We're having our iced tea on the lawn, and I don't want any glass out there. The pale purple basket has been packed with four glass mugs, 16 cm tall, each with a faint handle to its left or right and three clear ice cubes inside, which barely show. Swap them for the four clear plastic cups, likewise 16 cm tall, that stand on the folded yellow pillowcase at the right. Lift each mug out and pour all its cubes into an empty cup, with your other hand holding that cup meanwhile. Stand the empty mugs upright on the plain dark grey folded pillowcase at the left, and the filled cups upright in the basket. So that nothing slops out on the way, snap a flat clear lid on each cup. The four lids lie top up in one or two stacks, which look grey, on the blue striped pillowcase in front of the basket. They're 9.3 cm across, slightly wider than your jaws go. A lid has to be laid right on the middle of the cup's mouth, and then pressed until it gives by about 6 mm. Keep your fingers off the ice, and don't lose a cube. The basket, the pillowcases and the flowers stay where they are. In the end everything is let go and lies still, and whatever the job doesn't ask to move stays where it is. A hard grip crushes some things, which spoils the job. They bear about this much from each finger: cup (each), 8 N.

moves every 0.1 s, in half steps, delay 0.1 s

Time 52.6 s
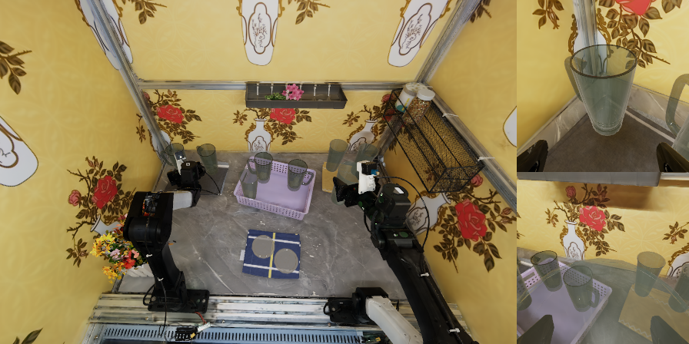C550 R573642367475521595597501525080 L419680411452529583587504549090

L591396400507500500500
L598408408506504499500
L614432428506512499500
L625450443504520498500
L641470462504528498500
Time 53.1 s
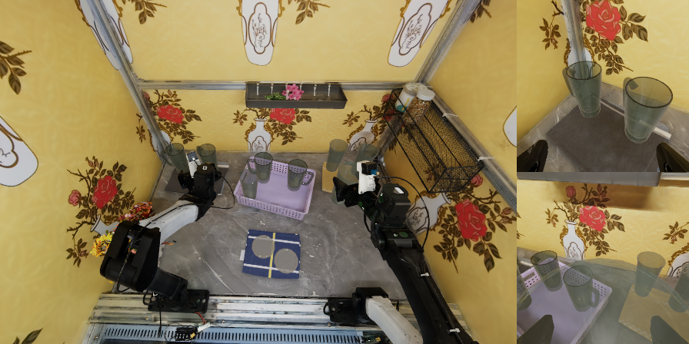C550 R573642367475521595597501525080 L442665396459526587591503542090

L654476476505534496500
L661472486509536494500
L665472494507538493500
L669474496507540493500
L672472495509540491500
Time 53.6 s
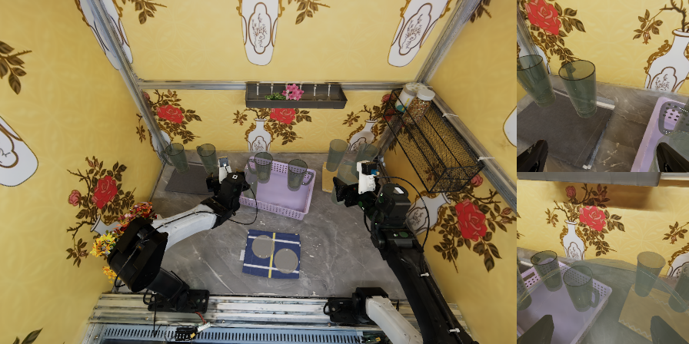C550 R573642367475521595597501525080 L473666392481527594598505519090

L675472493509544491500
L681472492507546490500
L684470492507548490500
L688468490507548490500
L692466487507552490500
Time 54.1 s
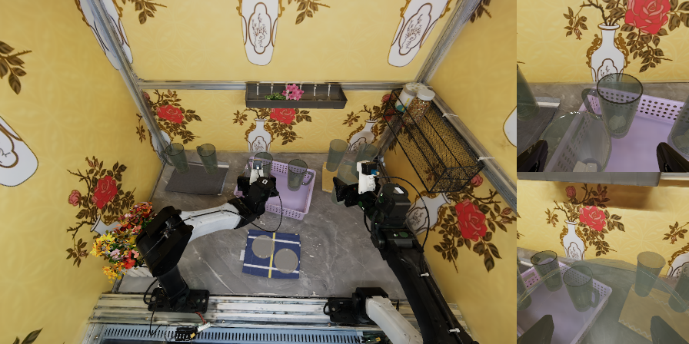C550 R573642367475521595597501525080 L509668391508528596599504491090

L694466484508554489500
L674472488509562487500
L654480488510570485500
L602504498510582485500
L565518504513592485500
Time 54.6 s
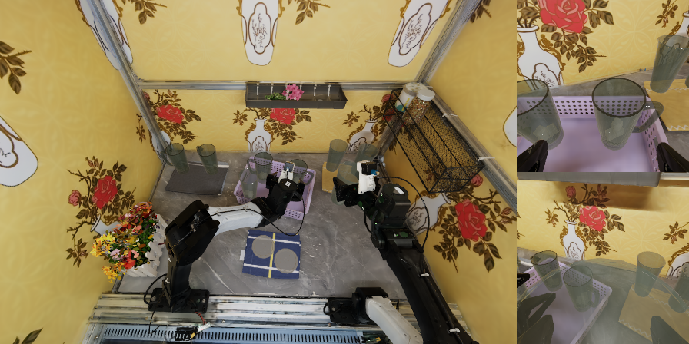C550 R573642367475521595597501525080 L535673389538529588592501460090

L512538521511588488500
L488556528511582491500
L498546520510568492500
L515530510513556492500
L533496498514540490500
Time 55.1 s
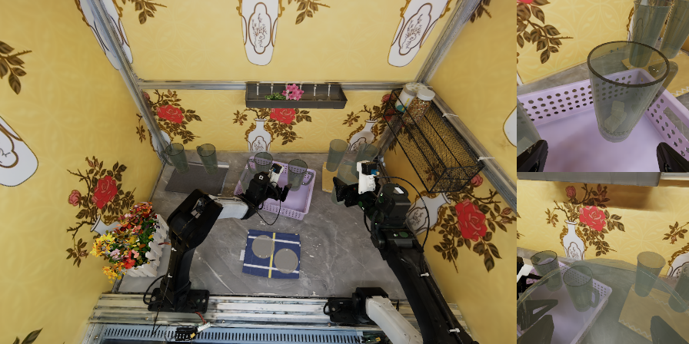C550 R573642367475521595597501525080 L526692400564533569574498433090

L541474494517528490500
L539454496517520490500
L536444498518516488500
L531444497517514490500
L528450495514512490500
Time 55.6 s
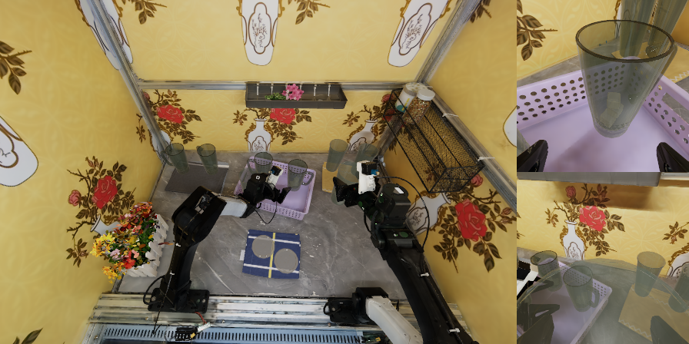C550 R573642367475521595597501525080 L528695400569532564568498427090

L528454495514512490500
L528454495514512490500
L521458498513510492500
L515470496509506494500
L511484495505504496500
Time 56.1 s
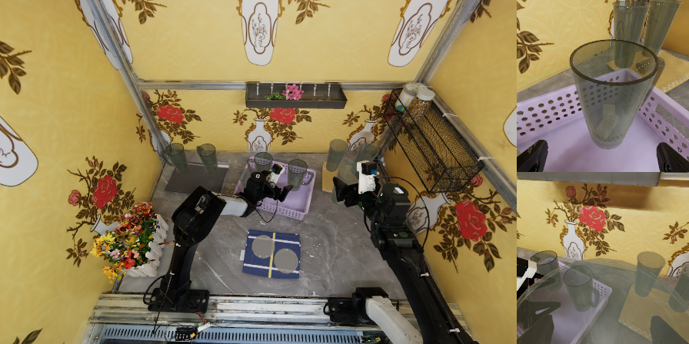C550 R573642367475521595597501525080 L530690400573526563566500424090

L506490495
L504494498
hold
hold
hold
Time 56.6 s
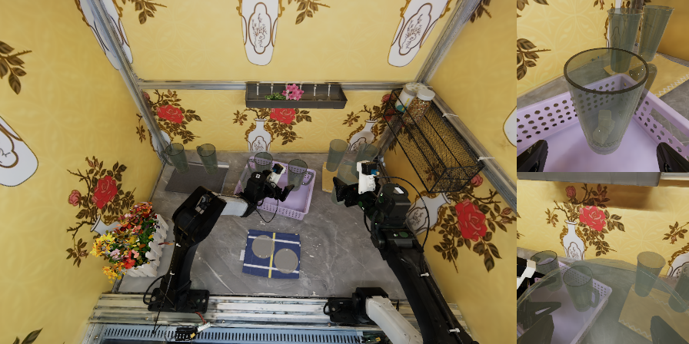C550 R573642367475521595597501525080 L531689400574524563564500424090

L503498502
L508500506
L518506513
L526516516
L533532523495498504500
L537544528493496507500
L538544534490496508500
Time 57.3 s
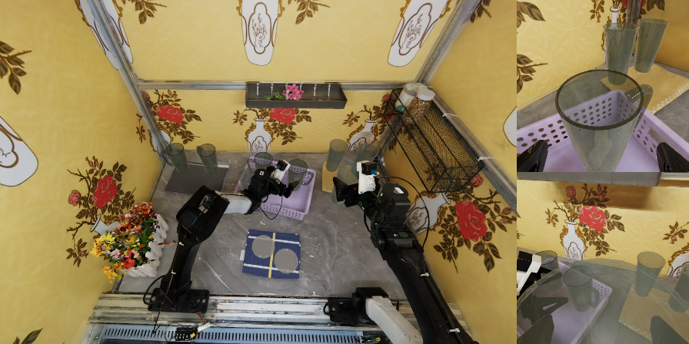C550 R573642367475521595597501525080 L538686403576520562563501422090

L535542537490496508500
L529540535490494508500
L525544530490494508500
L518546520489496509500
L511546512489496509500
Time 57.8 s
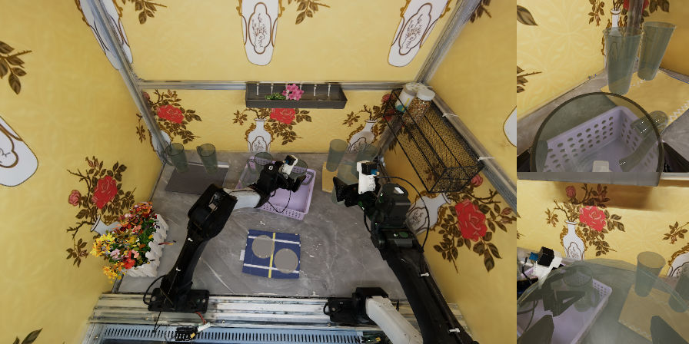C550 R573642367475521595597501525080 L545685410576520563564502423090

L504546505489496509500
L499542502490496508500
L497542500490496508500
L497542500491496506500
L497542500491496506500
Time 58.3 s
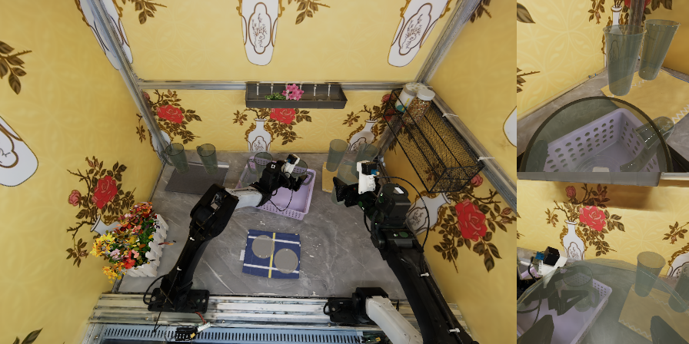C550 R573642367475521595597501525080 L546686411575521562564501423090

L497540500491496506500
L497536500491498506500
L497522500493498503500
L497508500497498500478
L499498502498498499478
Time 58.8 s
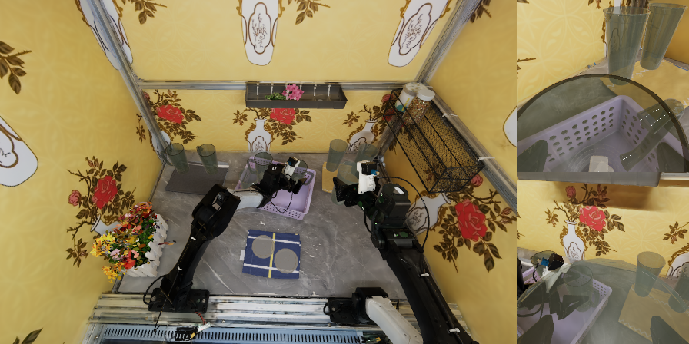C550 R573642367475521595597501525080 L546692411573526563565501424080

L500496500501500498488
L500496500501502498488
L500494500501502498488
L500494500
L500496500
L500496500
L500494500
L500496500
L500496500
L500496500
L501496498
L502496497
L501496498
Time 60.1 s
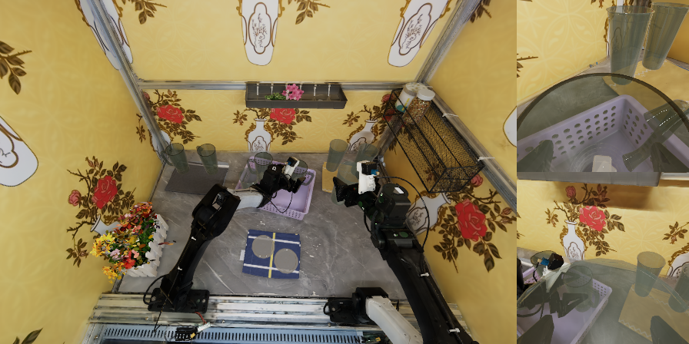C550 R573642367475521595597501525080 L546692411573526563565500424080

L500496500
L500496500
L500496500
hold
hold
L500496500
L500496500
hold
hold
L499496502
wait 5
L501458506506498495490
L503418509512498489490
L502376511515498489490
L500334510518498485490
R502498501 L498294506518496485490
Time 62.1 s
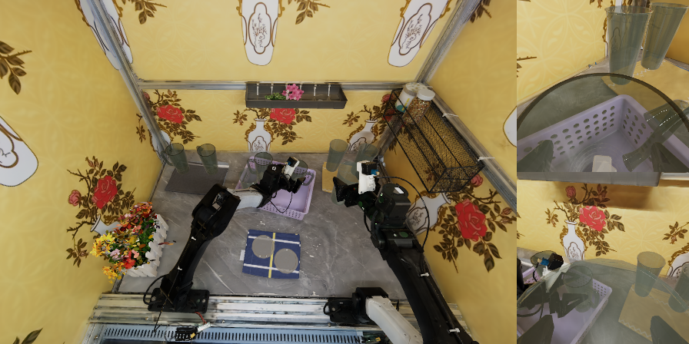C550 R573642367475521595597501525080 L546692410574527562564499424080

R503496502500502500500 L493256503521496483490
R493496517503504500500 L475230490527492479490
R484496530504504501500 L454222478529490476490
R458496556507504500500 L423246453525484478490
R440490573509502501500 L397284435520480482490
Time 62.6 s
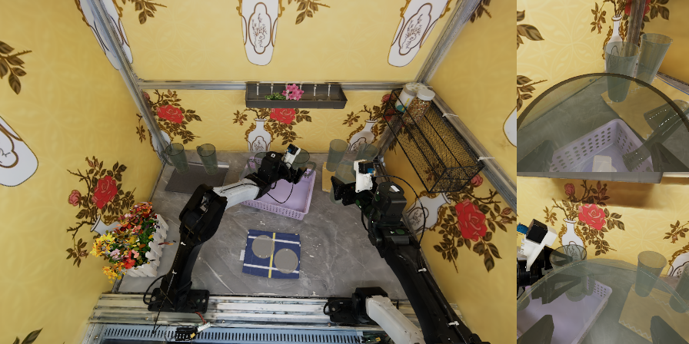C550 R568646372475523594597500526080 L540661404574522564566500424080

R423494593512500504500 L376328423512474489490
R420492605514502505500 L366352423509470491490
R427506615514502508500 L356364427509468491490
R433514621514502508500 L351364427510468490490
R446526623514504508500 L342376433512470489490
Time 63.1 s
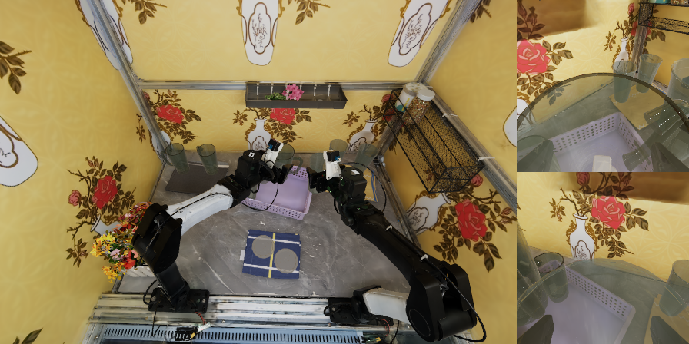C550 R552656394472524593596499529080 L516644387565523572574500433080

R450534624514502508500 L339390437515472489490
R458542610514502508500 L336422442514476490490
R462548596514500508500 L335448446512482494490
R471558565513500506500 L336476449508486499490
R478564546513500506500 L341490448507490500490
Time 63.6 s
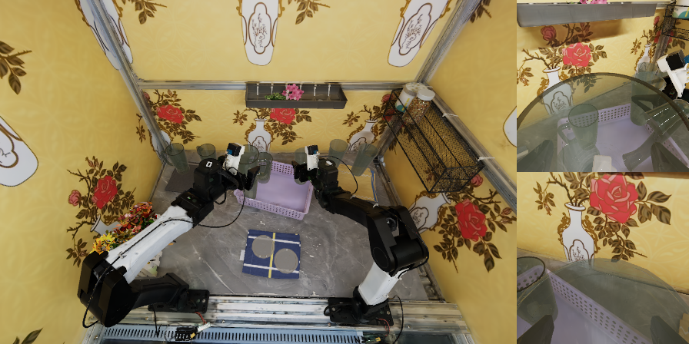C550 R545672412472524593596499529080 L486639378554521581583500444080

R486564524511500505500 L361500447503494502490
R489564512508500506500 L379506450500496503490
R492554501505500503500 L415504460500498503490
R495546497 L439506469500500503490
R495530497500502503500 L474492477
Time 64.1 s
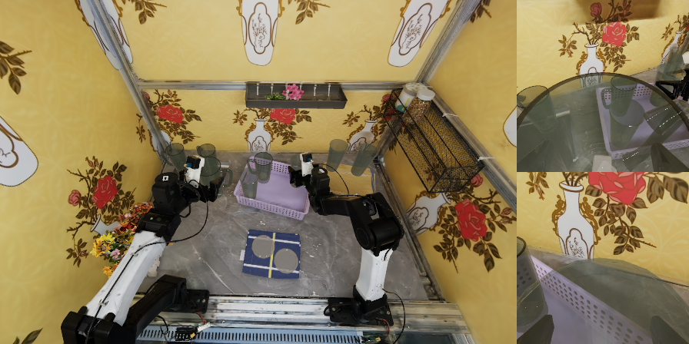C550 R544685415471521593596499529080 L459647372545528585589498454080

R495524497 L494478484507506500490
R496520495 L502464490512506501490
R496520495 L503456492514504500490
R497522493 L500454493516502501490
R497522493 L499454494517502500490
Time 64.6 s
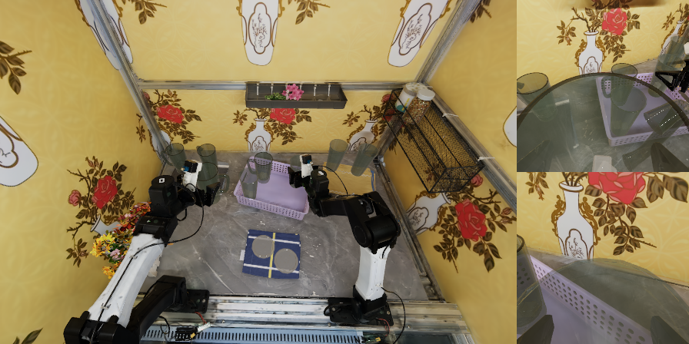C550 R544685415472519594596499529080 L458650370547531583588496452080

R496524495 L499454494516500499490
R496524495 L498462499513500499490
R496520495 L498470503510500500490
R498512496 L499476504507500500490
L499480504507500500490
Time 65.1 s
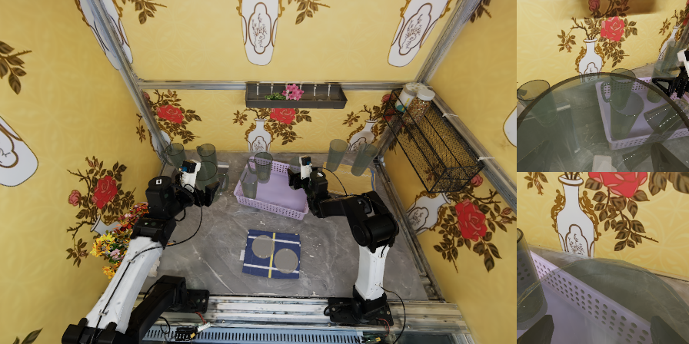C550 R543688414472521594596500529080 L458646369547527584587499451080

L500488503
L500494503
hold
hold
hold
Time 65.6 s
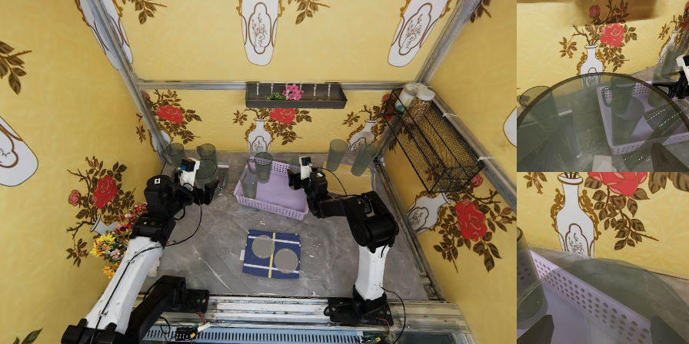C550 R543688415472521594596500528080 L458644370547525584587500451080

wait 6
R501498498500498500511
R501498496500498500510
R504490483500498500506
R508484471
R515468450
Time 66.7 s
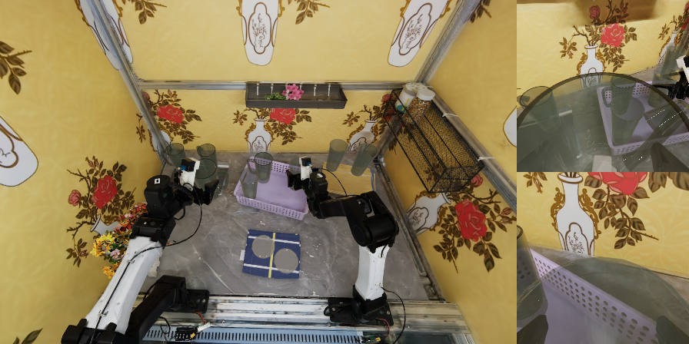C550 R544690413472523593596500528090 L458644370547525584587500451080

R521442434
R542434429508500503500
R562444431508502503500
R595470447504506501500
R627484462503512500500
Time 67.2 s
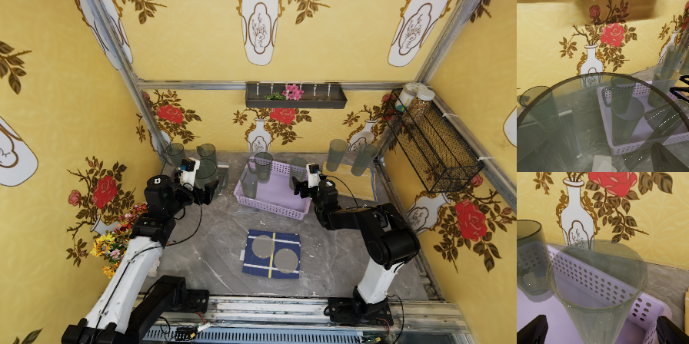C550 R556685398476523594597501525090 L458644370547525584587500451080

R651488483503520500500
R654486495504524498500
R655480513504532498500
R656476521504536498500
R654474534504540498500
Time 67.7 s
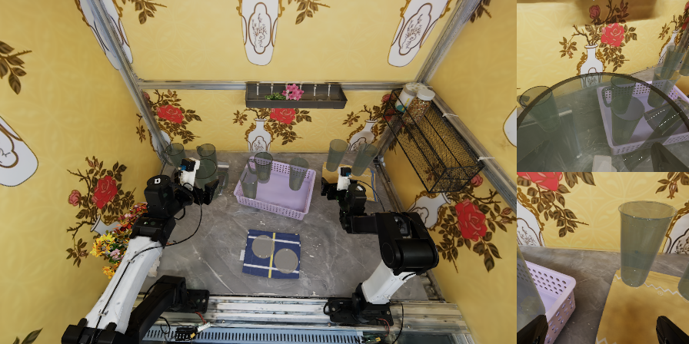C550 R586685398496523597600502504090 L458644370547525584587500451080

R657476548502542497500
R646494553500540497500
R637512552494536498500
R607520546493528500500
R585518542494520501500
